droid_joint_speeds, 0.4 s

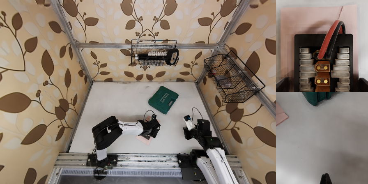R joints -2 32 23 -44 -14 -18, 192 -266 93, 60 23 -77, 37 -93 1, 0. L joints -63 105 58 -21 -15 -30, 218 -23 20, 39 -22 -89, -50 -87 0, 93. Camera -125 61 893, 63 1 -77, 1 -100 0

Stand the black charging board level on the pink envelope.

[0.00, 0.00, 0.00, 0.00, 0.00, 0.00, 1.00, 0.00, -0.15, 0.16, -0.32, 0.00, -0.01, 0.00]
